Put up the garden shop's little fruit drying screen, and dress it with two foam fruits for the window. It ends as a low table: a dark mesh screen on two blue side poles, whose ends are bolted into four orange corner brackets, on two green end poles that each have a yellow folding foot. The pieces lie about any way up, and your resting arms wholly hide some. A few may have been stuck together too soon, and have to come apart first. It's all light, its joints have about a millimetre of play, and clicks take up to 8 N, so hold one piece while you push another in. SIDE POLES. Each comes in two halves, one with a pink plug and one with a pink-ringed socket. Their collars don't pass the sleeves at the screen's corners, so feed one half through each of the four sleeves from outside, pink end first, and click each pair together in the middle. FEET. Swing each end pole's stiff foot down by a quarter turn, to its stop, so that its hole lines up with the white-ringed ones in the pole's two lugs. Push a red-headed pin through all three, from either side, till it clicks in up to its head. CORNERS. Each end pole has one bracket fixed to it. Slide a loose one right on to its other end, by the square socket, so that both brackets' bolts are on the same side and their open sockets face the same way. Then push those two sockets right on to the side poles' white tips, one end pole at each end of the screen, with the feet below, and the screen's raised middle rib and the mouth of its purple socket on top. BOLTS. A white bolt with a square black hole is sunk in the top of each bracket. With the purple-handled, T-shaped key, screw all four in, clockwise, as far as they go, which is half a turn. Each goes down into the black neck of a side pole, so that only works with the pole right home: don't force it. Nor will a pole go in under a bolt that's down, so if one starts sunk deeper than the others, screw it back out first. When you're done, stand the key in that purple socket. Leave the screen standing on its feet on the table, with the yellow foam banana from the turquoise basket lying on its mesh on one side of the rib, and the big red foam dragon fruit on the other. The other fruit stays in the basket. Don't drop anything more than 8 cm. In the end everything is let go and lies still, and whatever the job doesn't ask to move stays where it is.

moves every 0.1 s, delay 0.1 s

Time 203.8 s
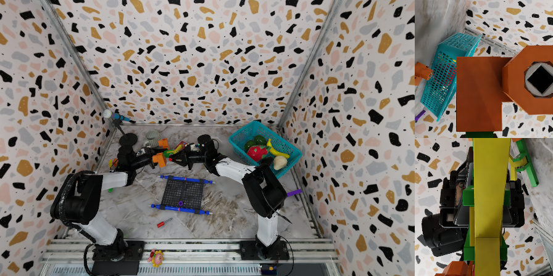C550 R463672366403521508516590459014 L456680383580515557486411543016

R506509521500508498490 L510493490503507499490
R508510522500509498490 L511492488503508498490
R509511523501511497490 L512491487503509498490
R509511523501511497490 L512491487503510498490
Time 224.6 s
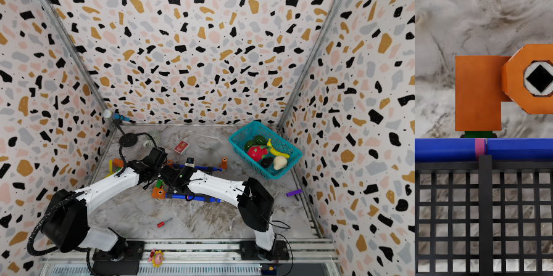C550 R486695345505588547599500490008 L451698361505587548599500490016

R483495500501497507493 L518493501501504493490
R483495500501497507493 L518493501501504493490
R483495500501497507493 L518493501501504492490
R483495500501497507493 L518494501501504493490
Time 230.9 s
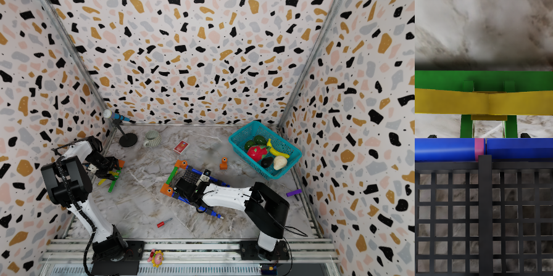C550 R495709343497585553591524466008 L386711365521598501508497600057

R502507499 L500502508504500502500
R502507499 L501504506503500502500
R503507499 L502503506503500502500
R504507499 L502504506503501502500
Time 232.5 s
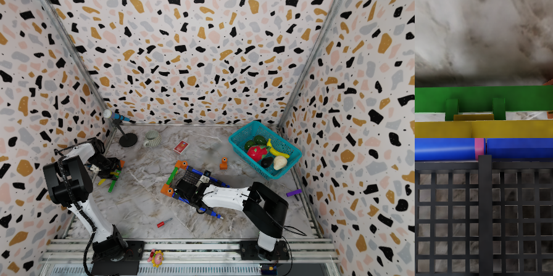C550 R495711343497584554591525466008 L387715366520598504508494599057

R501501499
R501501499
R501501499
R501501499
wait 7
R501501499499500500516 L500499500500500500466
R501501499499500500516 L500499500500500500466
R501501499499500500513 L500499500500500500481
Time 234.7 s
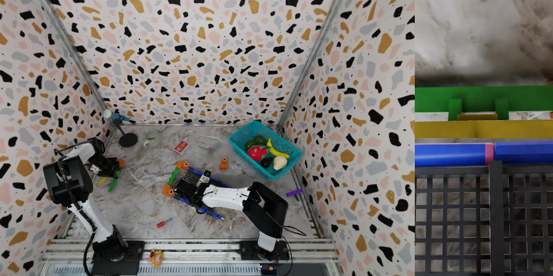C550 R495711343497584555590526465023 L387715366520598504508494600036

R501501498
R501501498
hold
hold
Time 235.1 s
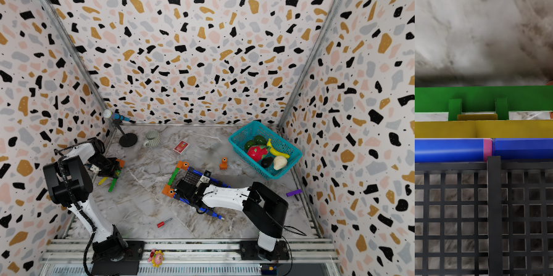C550 R495711342497584554590525465023 L387714366520598504508494600036

hold
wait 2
R500495498 L500492501
R499490495 L500484502501500500490
R499486493501499500500 L504476503503504499490
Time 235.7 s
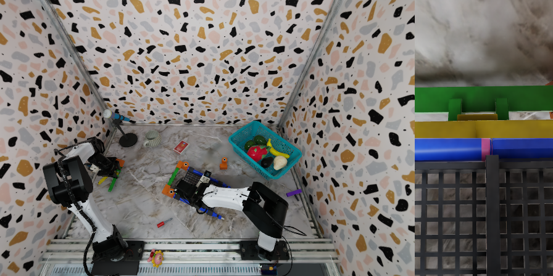C550 R496711341499585553591523465023 L386712367519598504508494599036

R497481492 L509472500504508498490
R496476492502500502500 L522469498508519496490
R496475493502500502500 L533466498513529494490
R497473493 L547462498519542492490
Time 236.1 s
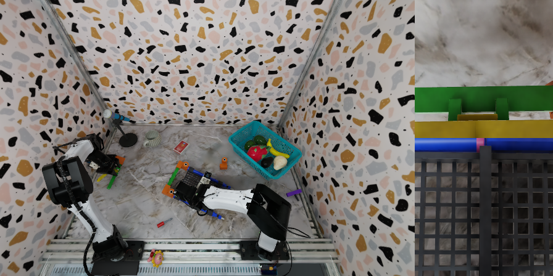C550 R496707338498585552591523467023 L392705368523597507524488596036

R499471492501499500500 L556462496524551491490
R503475506498493494500 L561466491527556490490
R507481520495487489500 L563470486528559489490
R511489532491480486500 L561471484531559489490
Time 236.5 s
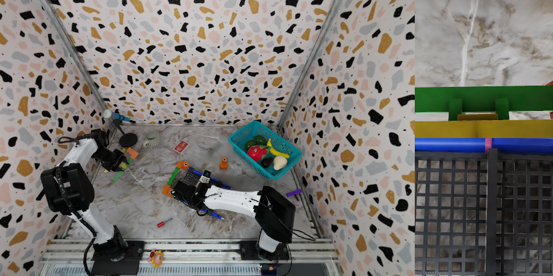C550 R496700339497586551593521471023 L407696367534593513562468572036

R516497538488475483500 L561471484533559489490
R517504537486470483529 L560471482537558488490
R516506535485466484529 L559470481539558488490
R517505535486464487515 L557470478541557487490
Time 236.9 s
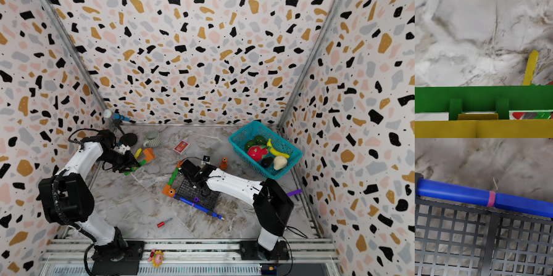C550 R502699353501591541599504488051 L425688361549586514584449517036

R518503536487463489500 L556469477544556486490
R520503536488463492500 L554469474546555485490
R522503535489463494500 L553469472547554484490
R524502535490462496500 L550468470549552482490
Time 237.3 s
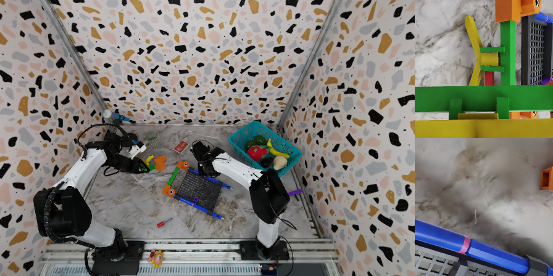C550 R511699366499595530598495517051 L440681353564575513571447454036

R526502534491462498500 L548467468550551481490
R528501534494461500500 L545467464552549479490
R530501533495461502500 L544466462553548478490
R530501529497463503500 L540467459553546476490
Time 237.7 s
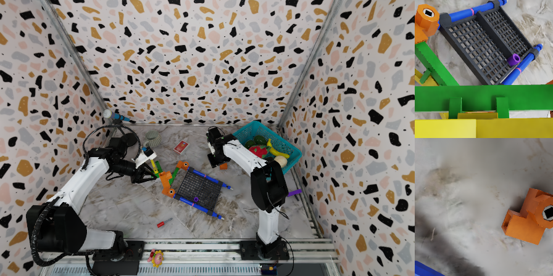C550 R524699380492597522587496550051 L454673340579561506526476407036

R528501527498465504500 L537467458553544475490
R522501520499469504500 L530471463547538475490
R516501516500473504500 L525474467541532476490
R505502508500480504500 L517480479528521480490
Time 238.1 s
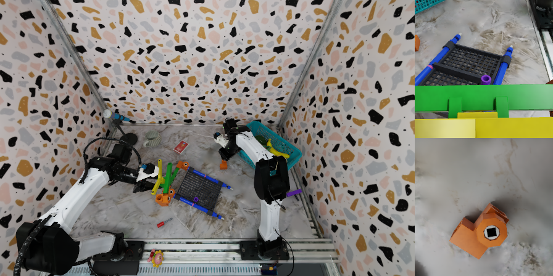C550 R533698387486597519574498568051 L462667330587549498492511401036

R498502503500487504500 L511485488517513485490
R494502501499492503500 L507488494510508488490
R493502501499495503500 L506490495506505490490
R494502501499496503500 L505490496504504490490
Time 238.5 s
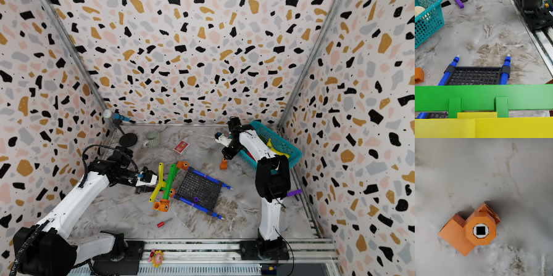C550 R534698387483597517567498574051 L463666328589545497484525405036

R494502502499497503500 L505491496502504490490
R495502502499498502500 L505491496501503491490
R497502501 L503493496500502493490
L502495498500501496490
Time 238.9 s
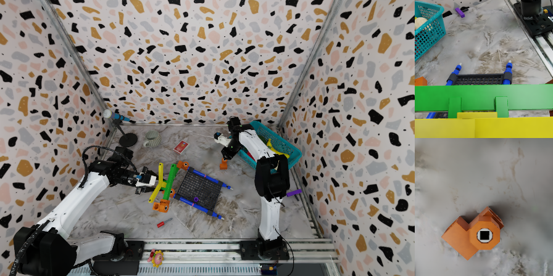C550 R533699388481597516565500576051 L464665328592539495483528405036

L501496498
L500498500
hold
hold
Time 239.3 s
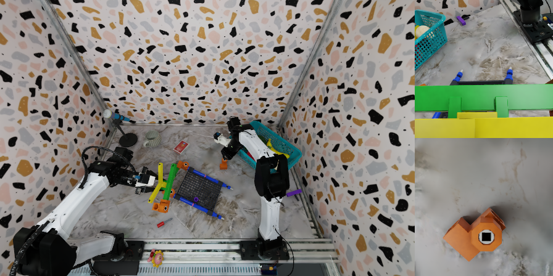C550 R533699388481597516565501576051 L465664327593537494483529406036

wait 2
R499510502
R498520503
R497529504
R498534503
R499529503
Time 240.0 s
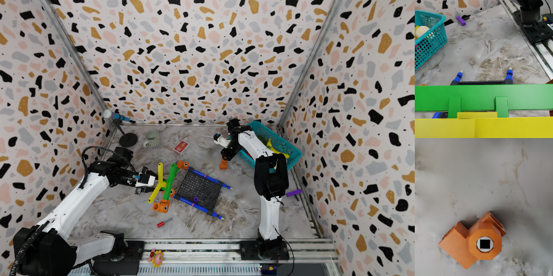C550 R533705388481597515565501576051 L465664327593537494483529406036

R497522505
R497517506
R496516505
R496517502
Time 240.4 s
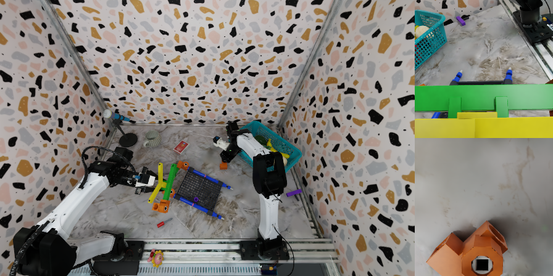C550 R532710390481597516565500576051 L465664327593537494483528406036

R497515500
R497514500
R497514500
R497515500
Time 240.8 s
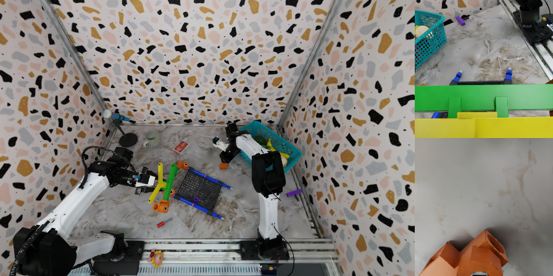C550 R532712391480597516565500576051 L465664327593537494483528406036

R497514498
R498511498
R498508498
R498507498
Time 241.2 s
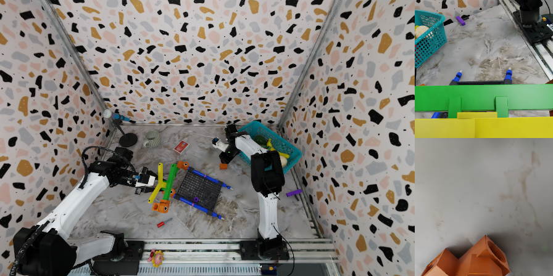C550 R531714391480597516565500576051 L465664327593537494483528406036

R499507497
R499507497
R499506497
R500503499
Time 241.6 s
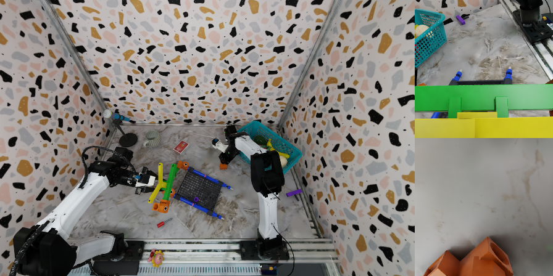C550 R531715390480597516565501576051 L465664327592538494483528406036

hold
hold
hold
hold
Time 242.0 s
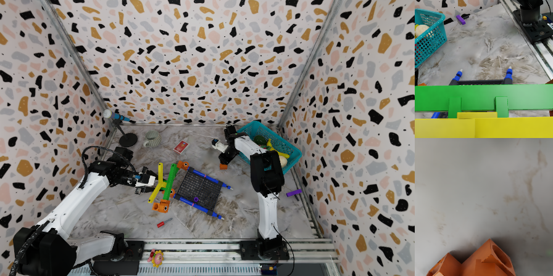C550 R531715390480597516565501576051 L465664327592538494483528406036

R501501500500501500467
R501501500500501500467
R501500500500500500482
R501500500500500500489
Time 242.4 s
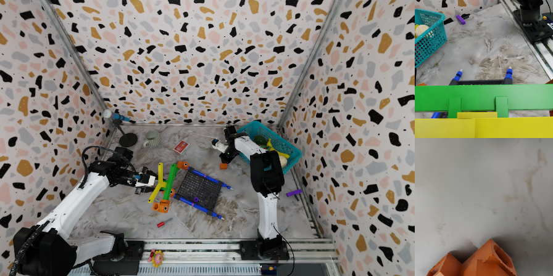C550 R531715390481597516566501575030 L465664327592538494483528406036

R501500500500500500489
R501500500500500500489
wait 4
R499492501
R499484502
R496475502501499501490
R493466504503497502490
R479456505509491507490
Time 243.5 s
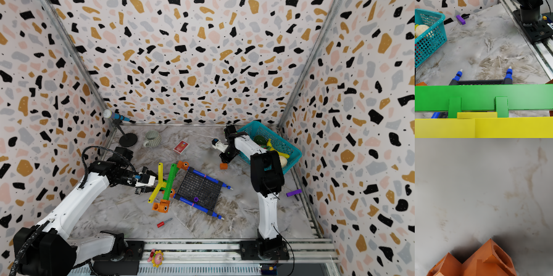C550 R531713390481597515566501575030 L465664327592538494483528406036

R466448505514484511490
R447433503522474517490
R433419503529467522490
R427412498533462524490
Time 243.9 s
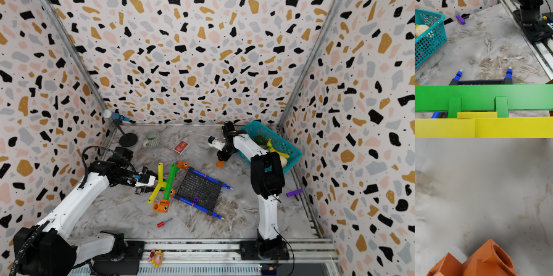C550 R518701390465591523548496588030 L465664327592538494483528406036

R426411493535460525490
R430412485537459524490
R433412479538459524490
R437409472541459525490
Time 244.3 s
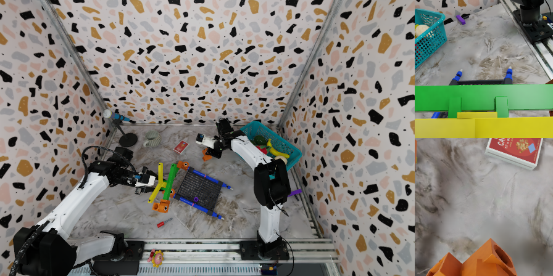C550 R501685385441576527519481596030 L465664327592538495483528406036

R439405467543459525490
R446404458544459525490
R450402451545459525490
R458406443545461525490
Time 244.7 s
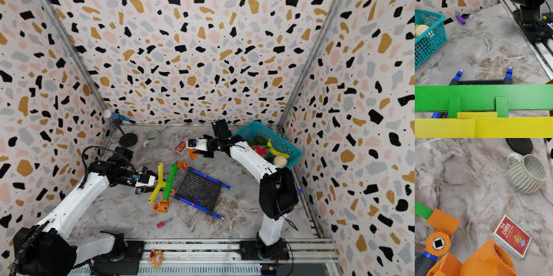C550 R485666374418553522491451587030 L465664327592538495483528406036

R464410438544462524490
R474428440536470521490
R481444445529478517490
R490460462520486512490
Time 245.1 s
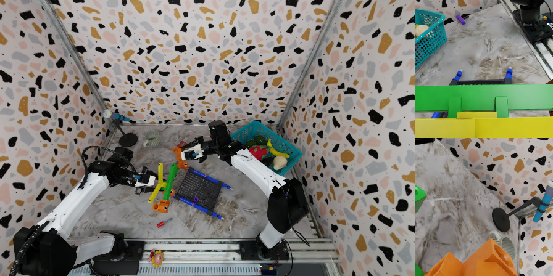C550 R476652356406533507479425563030 L465664327592538495483528406036

R495466479515491509490
R498468491511495508490
R499471493509496507490
R500472493508497507490
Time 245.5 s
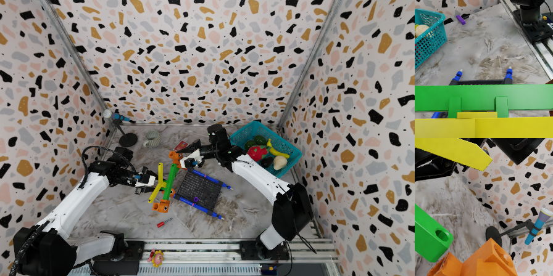C550 R475650354405530506479422558030 L465664327592538495483528406036

R500473493508497506490
R500475493507497506490
R501481495505498504490
R500489498503499503490
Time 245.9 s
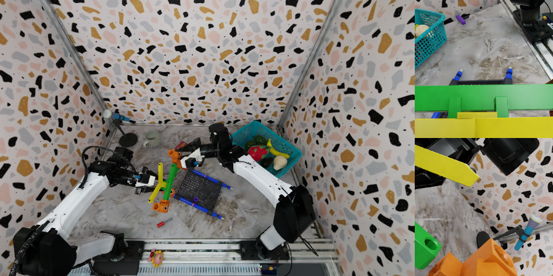C550 R475644352403525505481417553030 L465664327592538495483528406036

R500496500
hold
hold
hold
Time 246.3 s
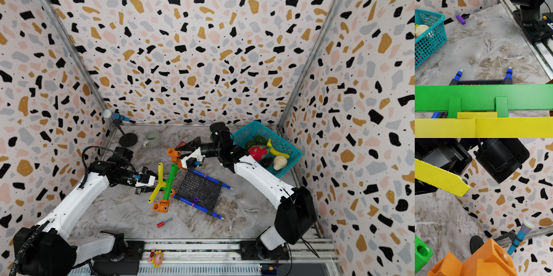C550 R475643352403524504482416552030 L465664327592538495483528406036

hold
R499502499
R499504497498501499490
R499504498
R500504498
R500504498
R500505498
R500505499
R500505499
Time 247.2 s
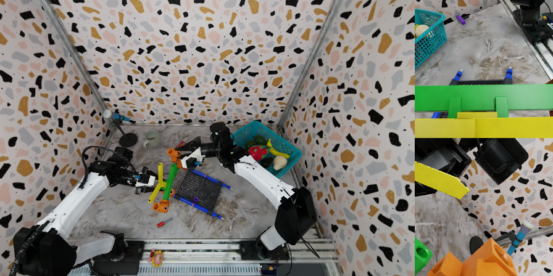C550 R475643351403523504482417552030 L465664327592538495483528406036

R500505499
R500505500
R500503501
hold
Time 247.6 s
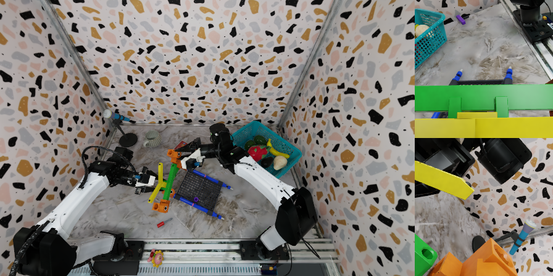C550 R475644351403524505482417553030 L465664327592538495483528406036

hold
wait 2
R499501498
R499502496501499500490
R499502494
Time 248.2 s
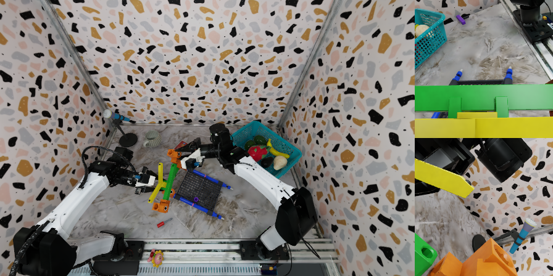C550 R475644351403525505482417553030 L465664327592538495483528406036

R499502494
R499499494
R498499493
R498500492
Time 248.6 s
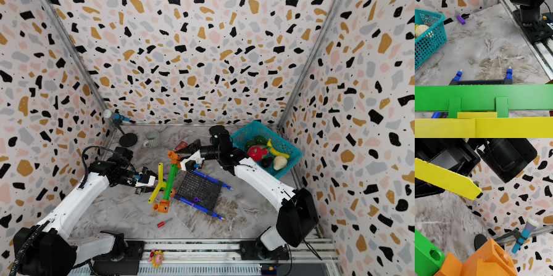C550 R475645350403525506482417553030 L465664327592538494483528406036

R497500490
R497500491
R497500491
R497500491499497501490
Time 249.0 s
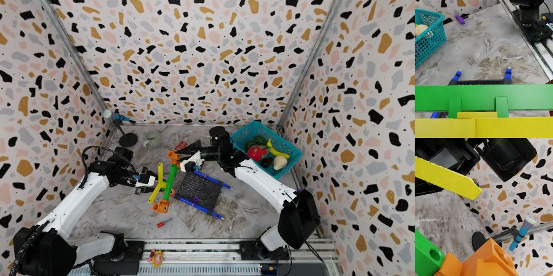C550 R475645350403525508483416552030 L464664327592538494483528405036

R497500492499497501490
R497500491499497501490
R497500492499496500490
R497500492499496500490
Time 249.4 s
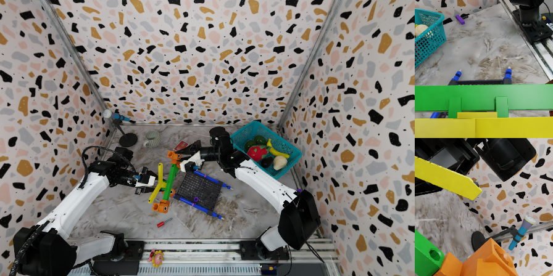C550 R475645350403525509483416552030 L464664327592538494483528405036

R497500492499496500490
R497500492499496500490
R498500492499496500490
R498500493499497500490
R500501497
R503499505
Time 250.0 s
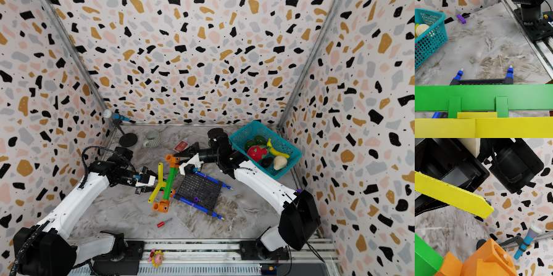C550 R474645345403525502480418553030 L464664328592538495483529406036

R503498508502503501490 L500500498
R503498508502503500490 L500500497
R503498508502503500490 L500500497
R502499507502503500490 L500500497
R502498506502502501490 L500500497
R502498506 L500500497
R501499506 L500500498
R501499505 L500500498
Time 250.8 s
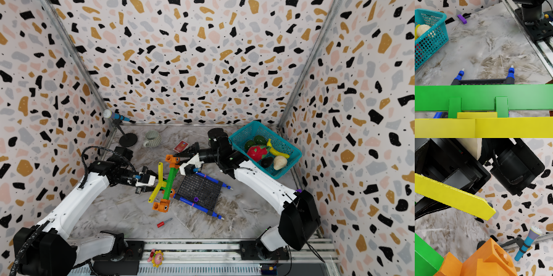C550 R474645346403524503481417552030 L465664328592538495483529406036

R500500503 L500500498
R500500502
hold
hold
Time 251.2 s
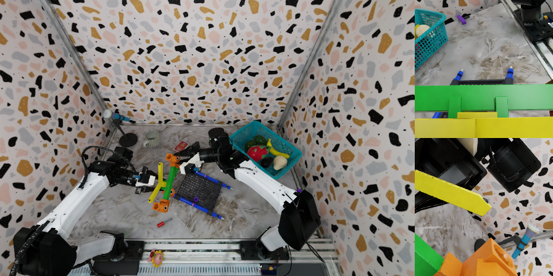C550 R474645347403524504481417552030 L464664327592538495483528406036

hold
R499502495 L499500499
R498504491499500500490 L499501500
R497504487
R497504485497499499490 L499500502
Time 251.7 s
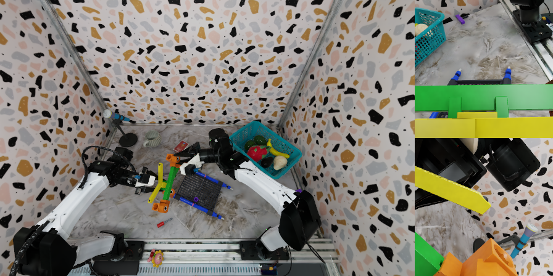C550 R474646346403523505482416551030 L464664327592538494483527405036

R496505483496498499490 L499499503
R496505484496497499490 L499499503
R496504483496497499490 L500499503
R496504483496497499490 L500498504502500500490
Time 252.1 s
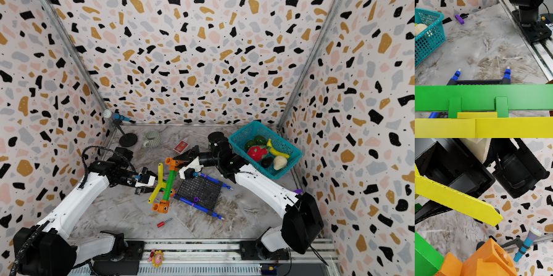C550 R473647343403524503481416552030 L464664327592538494483527405036

R496504484496497499490 L500498505
R496503485496496500490 L500498505503499499490
R497502488496497500490 L500498505
R497502488496497499490 L500498505
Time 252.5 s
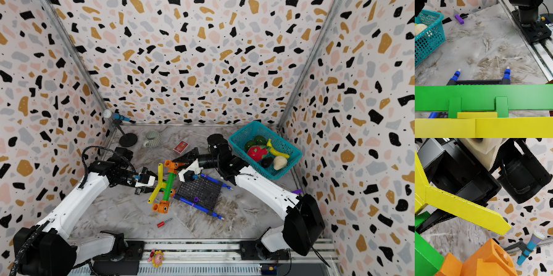C550 R473647341403523502481417552030 L464664327592538494483527405036

R498502491497498499490 L500498505
R499501494497499499490 L500499503502500500490
R499501495498499499490 L500500502
R499501498498500499490
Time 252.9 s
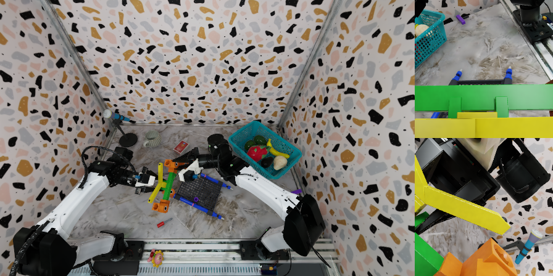C550 R473647341403523503482416552030 L464664327592538495483528406036

R500501500499502499490 L500501500
hold
hold
R500502499
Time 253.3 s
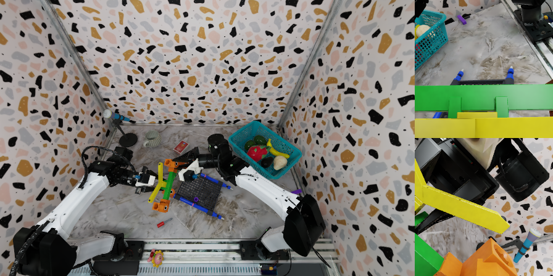C550 R473646342403523504482416551030 L465664328593538495483529406036

R500502498 L500501498
R500502498 L500501498
R500502498 L500501498
R500502497 L499501498
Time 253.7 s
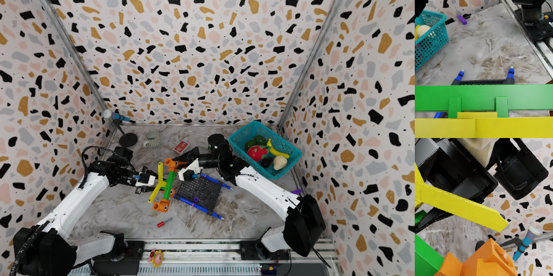C550 R473646342403523505483416552030 L465663328593538495483529406036

R500503497 L499501498
R500503498 L500502498
R500502499 L500502499
R500502499 L500502499
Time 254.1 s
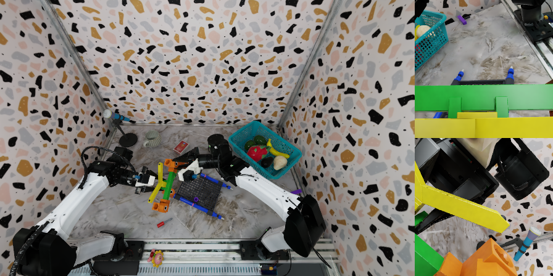C550 R473646341403523505483416552030 L464663327593538495483529406036

R500502499
R500502499
hold
hold
hold
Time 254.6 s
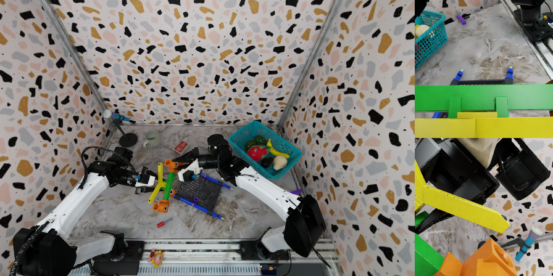C550 R473647341403524505482417553030 L464664327592538495483529406036

hold
hold
R500500500500500500514
R500500500500500500509
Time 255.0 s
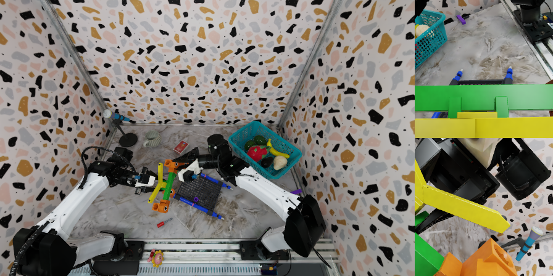C550 R473647341403524505482417553032 L464664327592538495483528406036

R500500501500500500506
hold
hold
hold
